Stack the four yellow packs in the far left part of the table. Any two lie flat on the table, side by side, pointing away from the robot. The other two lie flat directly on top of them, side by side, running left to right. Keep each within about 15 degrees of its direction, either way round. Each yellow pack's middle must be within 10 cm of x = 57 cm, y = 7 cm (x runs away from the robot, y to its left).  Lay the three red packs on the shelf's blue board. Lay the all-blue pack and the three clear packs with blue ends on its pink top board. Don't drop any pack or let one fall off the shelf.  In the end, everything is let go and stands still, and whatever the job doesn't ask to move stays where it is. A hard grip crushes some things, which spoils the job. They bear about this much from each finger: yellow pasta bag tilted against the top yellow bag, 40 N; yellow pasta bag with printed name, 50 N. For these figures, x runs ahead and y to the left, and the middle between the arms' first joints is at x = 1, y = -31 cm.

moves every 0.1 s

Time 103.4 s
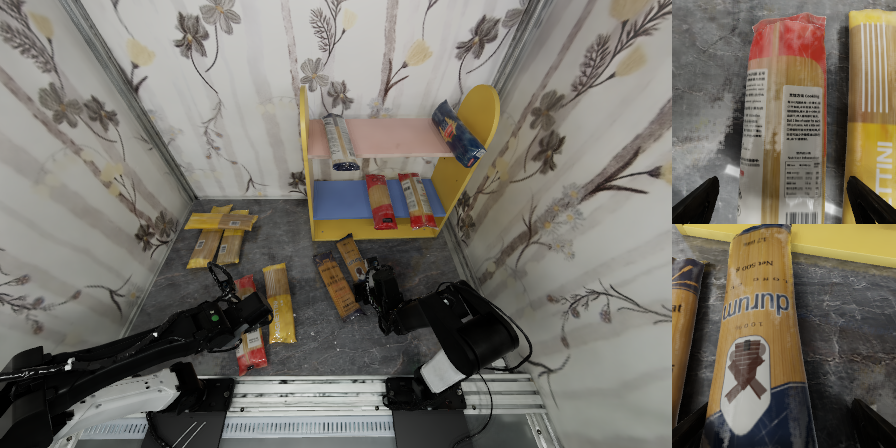C550 R529693347478565573596501528094 L432679308484585551593497535094

R501509498 L505485481528493501500
R501509497497500498500 L502490481523496504500
R501509497497500498500 L502491482520500507500
R501508497497500498500 L499495484515498506500
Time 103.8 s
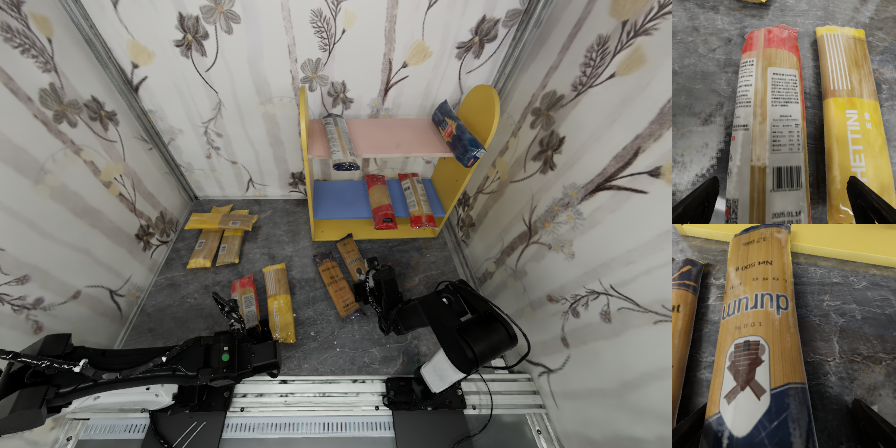C550 R529693347478565573596501528094 L437677300484572568595494529094

R501508497498500498500 L497496485511495503500
R501507497 L495494493508493500500
R501506497 L494493499505494499500
R502505497497500499500 L496492502504496499500
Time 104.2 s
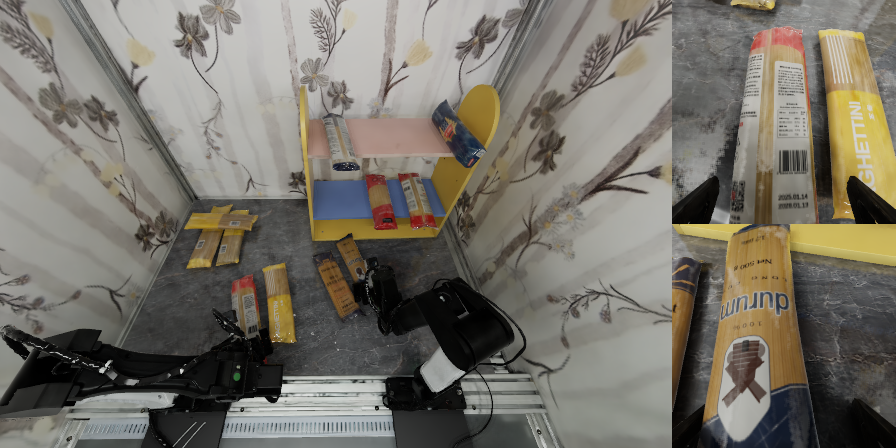C550 R529694347479564574596501527094 L437678297481567572594493532094

R502505497497499499500 L497492503503498500500
R501505497497499499500 L497493502
R501505497 L498493502
R501505497 L498494502
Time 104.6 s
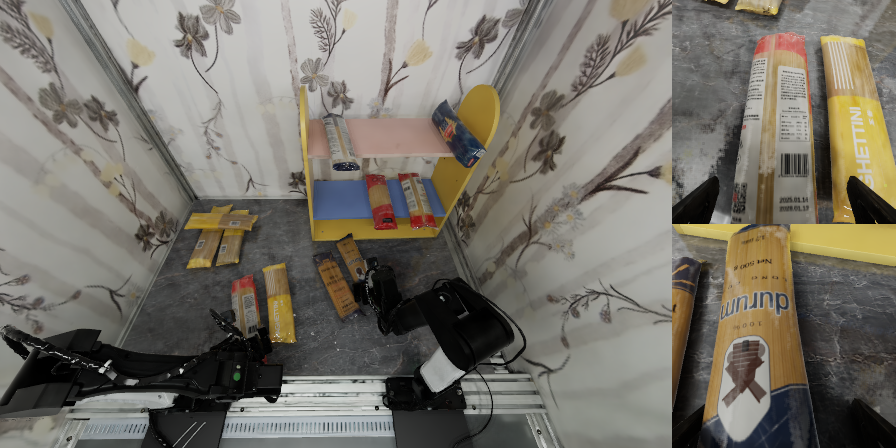C550 R529694347479564574596501527094 L436677297480566572594492533094

R501505497 L499496501
R501505497 L499498501
R501505497 L500499500
R501505497
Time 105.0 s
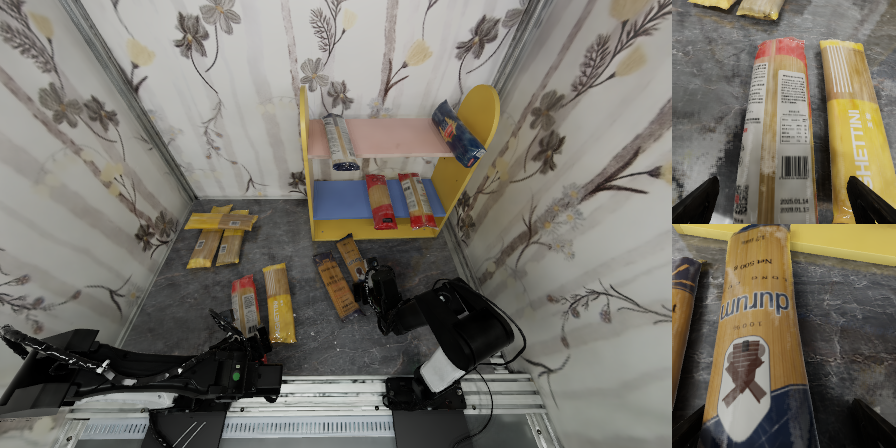C550 R529694347479564573596501527094 L436676297479565573594493533094

R501505496
R501505496
R501505496
R499505496497500499460 L506501504494500498500
R498505495497501499460 L512501507488500496500
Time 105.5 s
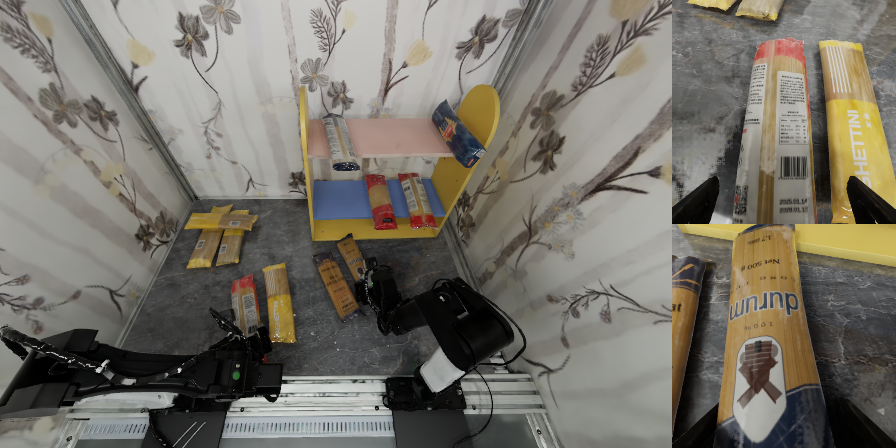C550 R527694347477565573596501529072 L436676298479566572594493534094

R496505495498502499460 L522499515479508498500
R499505496498504499460 L531500519471517501500
R500505496498504499460 L540501530467520497500
R501505497498503499460 L549503539465519492500
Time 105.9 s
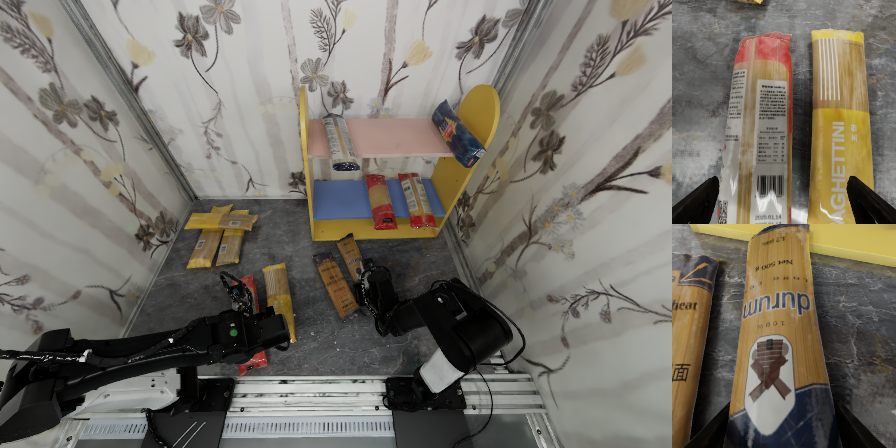C550 R525694346477564573595500530064 L441672308480581555594500533094

R504509495496503498460 L548509545468514490500
R506512493494503497490 L546513547472510490500
R509508485491503496490 L536513536480507491500
R513505478489503495490 L526510527487504493500
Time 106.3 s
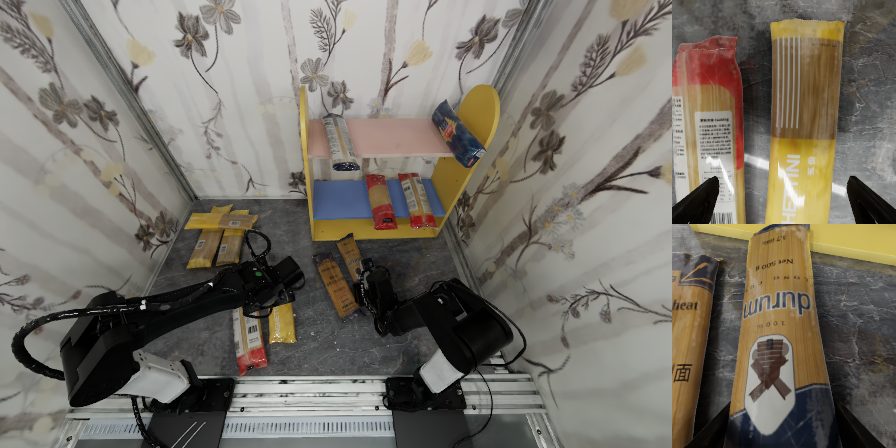C550 R525694345478566572596501529063 L450675324484593533595505531094

R517496468488504494490 L516506512493503494500
R519487462490504494490 L511504506497502495500
R516475464496504496490 L509503503498501495500
R512465471501504499490 L508503502499501495500
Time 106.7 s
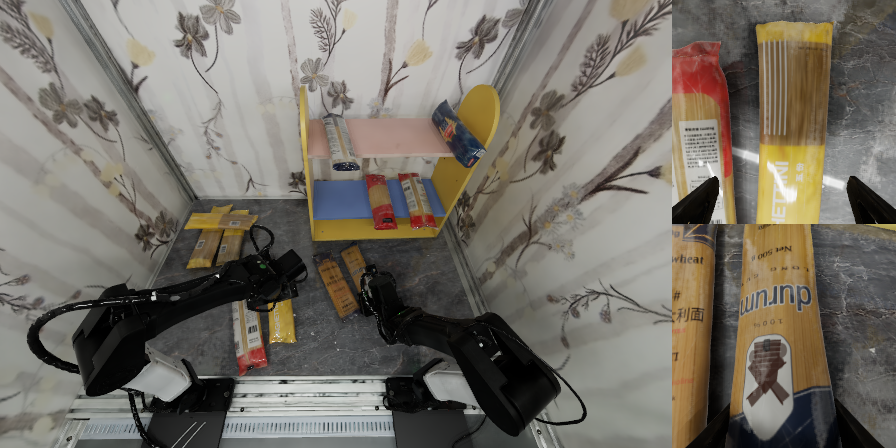C550 R529691333482575564596498529062 L452675326486594531595505529094

R507455481507504502490 L508503502499501495500
R504446490512506505490 L508503502499501495500
R501438497516508508490 L508504502498501496500
R499430503519511510490 L506503502499500496500
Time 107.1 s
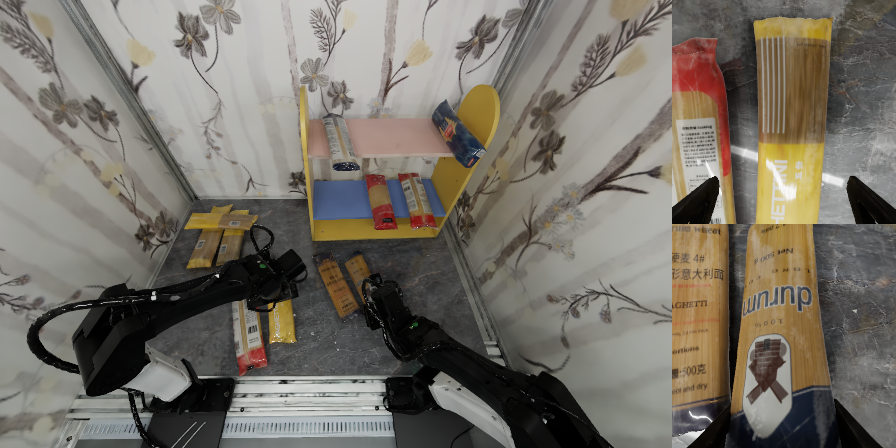C550 R532685322485578560595495530061 L452675325487595530596504529094

R494419508519514511490 L506503502499500497500
R489408513520516511490 L505501503
R481399520520518511490 L503501502
R478397523519520511490 L502500502
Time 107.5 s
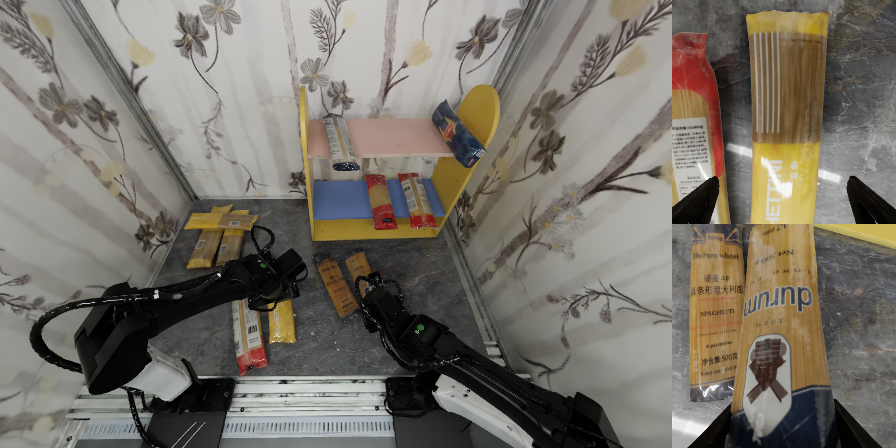C550 R529670318490577562596492526060 L453676325489595529596502529094

R479403523517520509490 L501499502
R482411520515520507490
R483415519515519508490
R482416519515518508490
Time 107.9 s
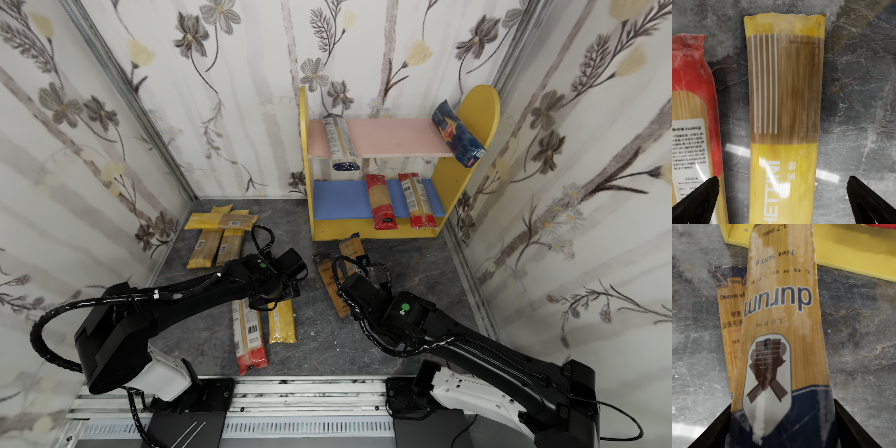C550 R520652319497578563598489518060 L453676326490595529596502529094

R480423521517514512490
R479429523518511515490
R489444520518510514490
R495453519517509512490
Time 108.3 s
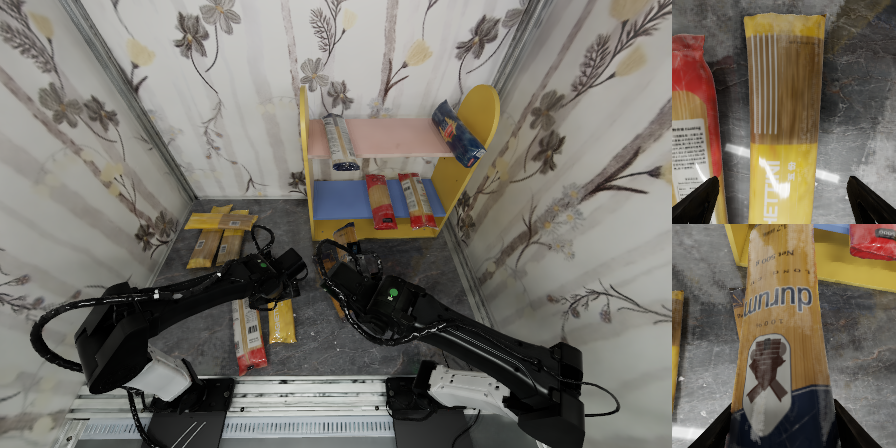C550 R514643320498577564598491515060 L453676326490595529596502529094

R498458518517509512490
R499459518517509512490
R497458519518508512490
R497457520518508513490
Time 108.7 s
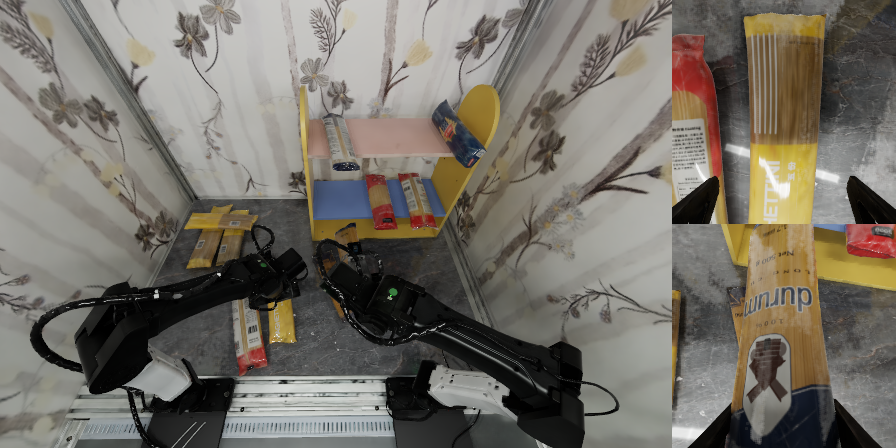C550 R515642320499577564599490513060 L453676326490595529596502529094

R497459519518507512490
R497464517516507511490
R498472514513505508490
R498482510509504506490
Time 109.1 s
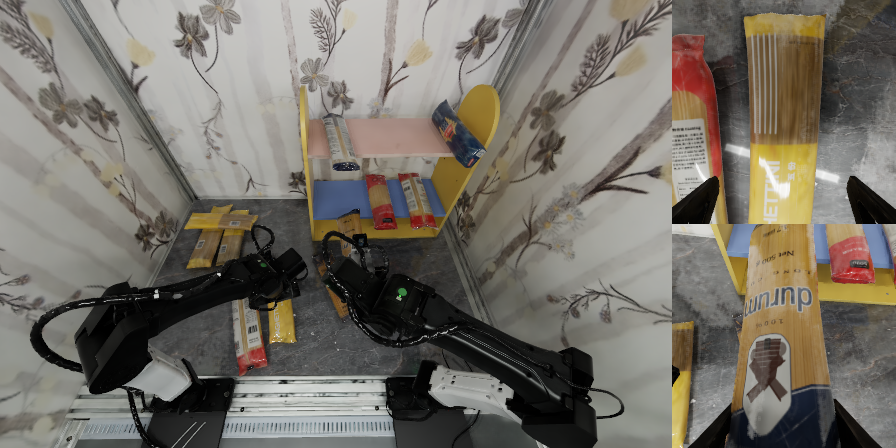C550 R514635324497569572600497508060 L453676326490595529596502529094

R497491507505502503490
R497497503
R498500501
hold
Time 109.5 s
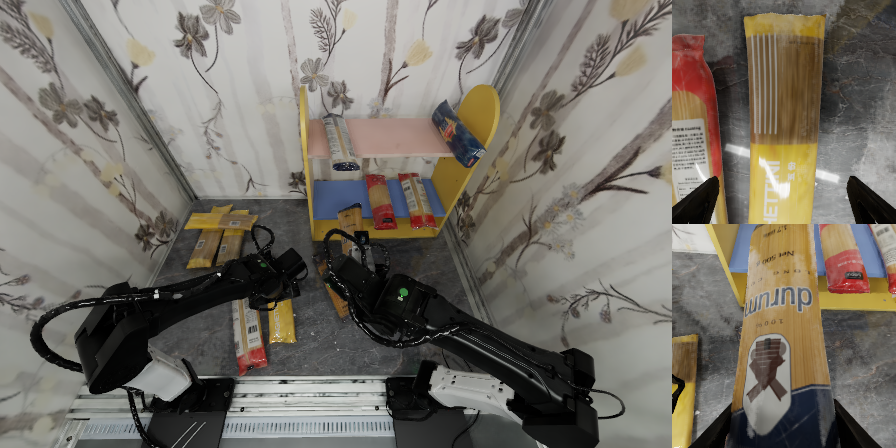C550 R514633325496566575600499506060 L453676326490595529596502529094

R499502500
R499502500
R505500499498496498490 L501507502501502500500
R511499498496493496490 L502514504502504499500
R527487500495490496490 L502525504502504499500
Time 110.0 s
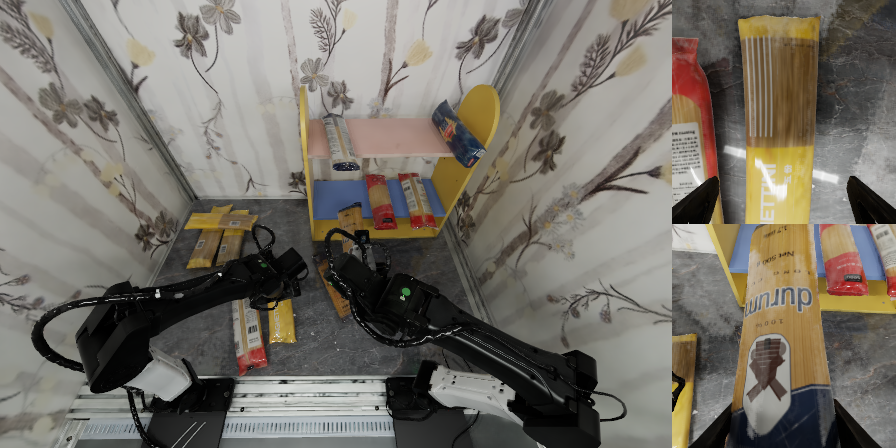C550 R515632326496566575600497508060 L454677327491595530596500527094

R541477502495489498490 L499536503501504500500
R547470503496490500490 L498540501
R544468502497489501490 L499539501501501500500
R534473501497487501490 L500530500
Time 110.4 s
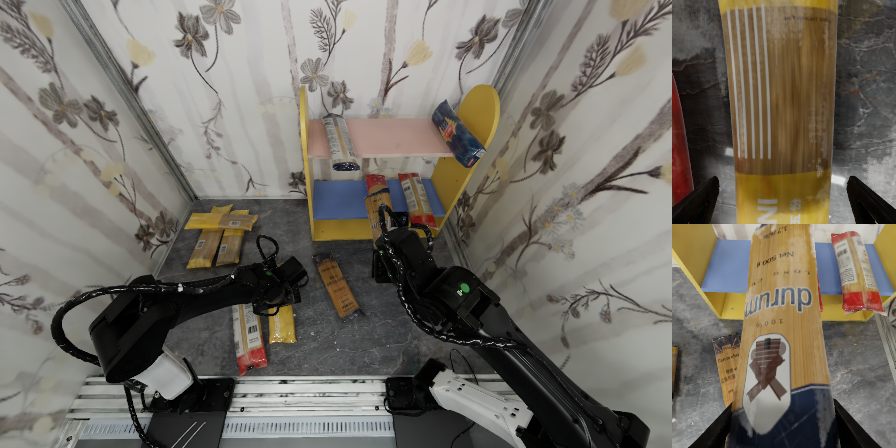C550 R535620330498565576600498504060 L453688327490595529597502526094

R526479501496485501490 L500522500501500499500
R520482501496484501490 L500515500
R516480502497484503490 L499512499
R515476503499484504490 L497510497
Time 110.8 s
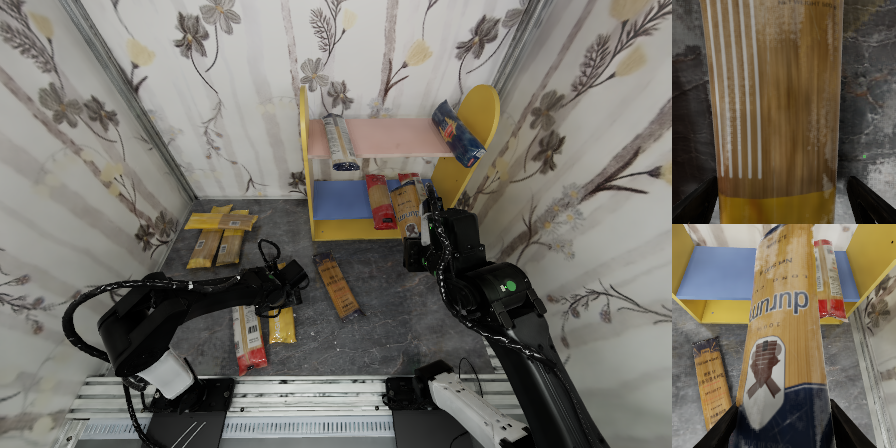C550 R551613331501567574600497502054 L454692327491595530597501526094

R514474505500484505460 L497508497
R512467508501486505460 L497507497
R511460510503487505460 L497507497
R504455509504488505460 L497507496500500501494
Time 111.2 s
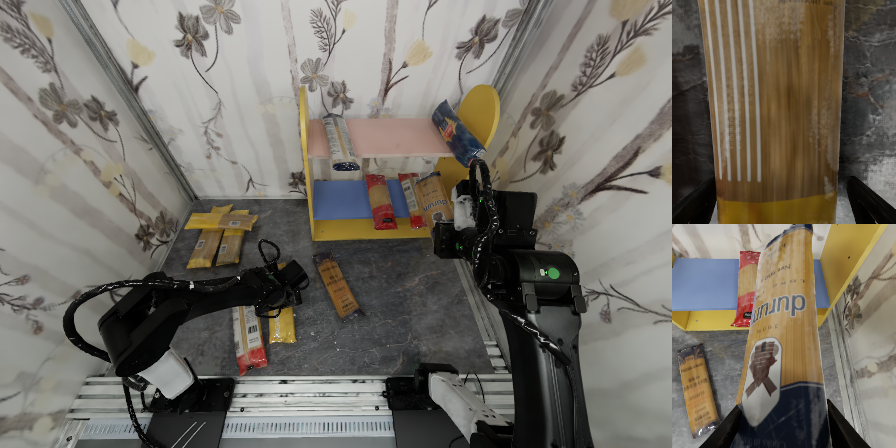C550 R564602333505567574600496498051 L453692327491595530597501526093

R499453507505489506460 L497506496500500500494
R489456505504488506490 L497505497499500500489
R483460504504488507490 L499503498500501500489
R481466505503488507490 L498502496498501501489
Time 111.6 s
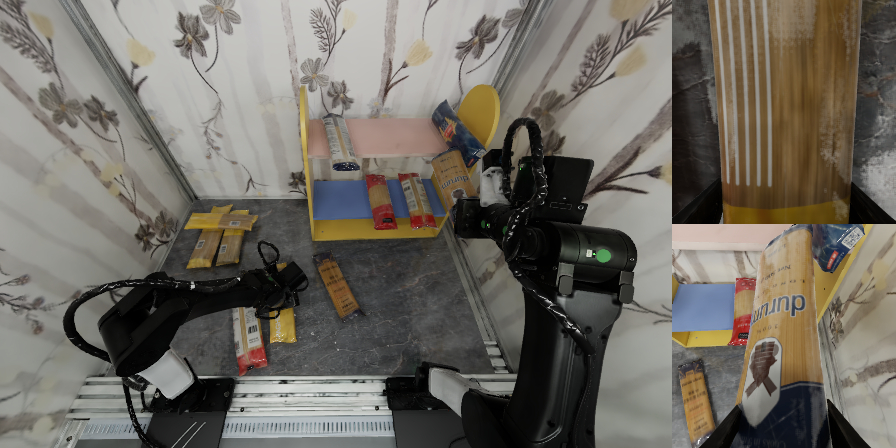C550 R568586334506562578600495496051 L453693327491595530597501526081

R482470507503489507490 L496502494497501502489
R483471525506490507490 L492495490495501504489
R483470542510491506490 L487487485493501506489
R481479568513490506490 L487468485493500506489
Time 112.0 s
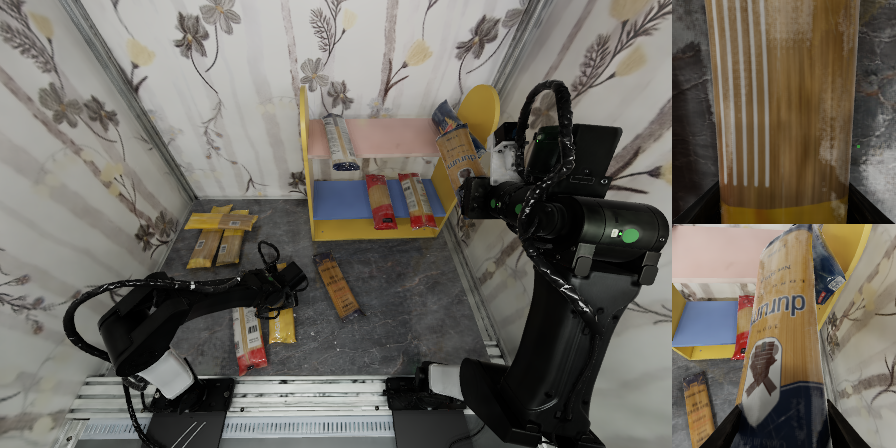C550 R568577337506559581600495496051 L453693327490595530597502525078

R479485586515490506490 L487449484493500506494
R478492596515490506490 L494434491497500503494
R479494599515490506490 L503424502502500498494
R479497597514491506490 L509433509506500494504
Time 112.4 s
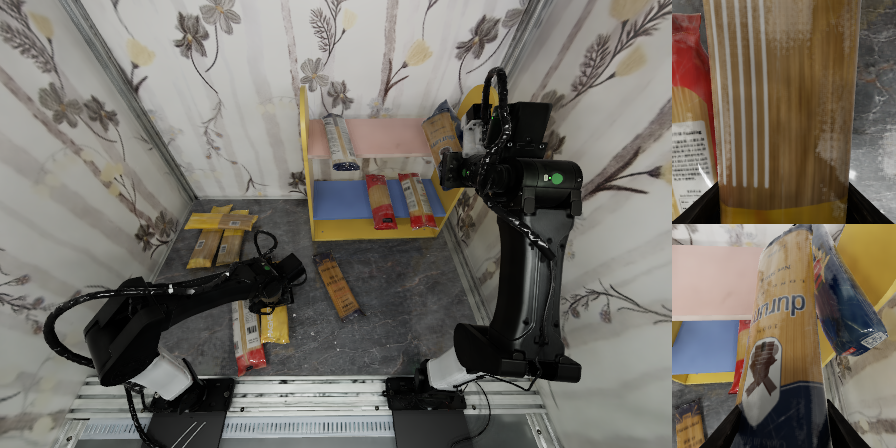C550 R566582365504557582600496498051 L451680324485596524596509525077

R479496592514491506490 L510447510507500494500
R479495578513491506490 L507465506505501495500
R479494565512490505490 L505474504504501496500
R480498545508490505490 L505476504504501496500
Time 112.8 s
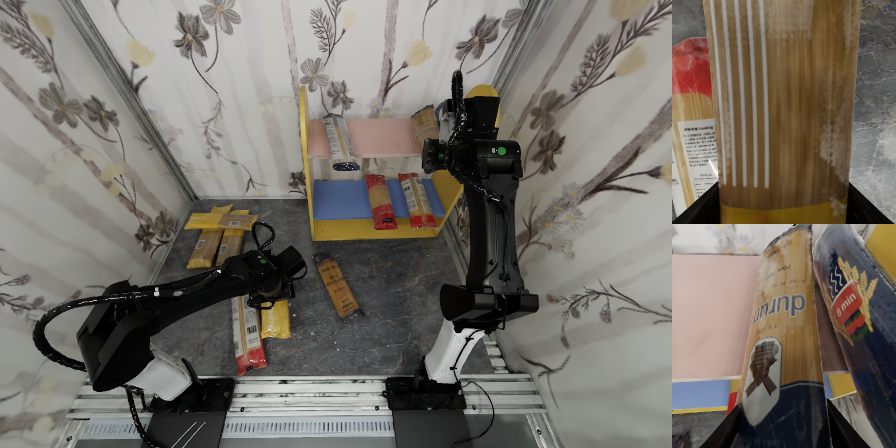C550 R565589386504556583600496498051 L452675325487596525596507526077

R480508533503490505490 L506476506505501496500
R481512521500490505490 L506476506506500495500
R481516516498490505490 L506476507506500495500
R481516514498490505490 L506476507506500495500
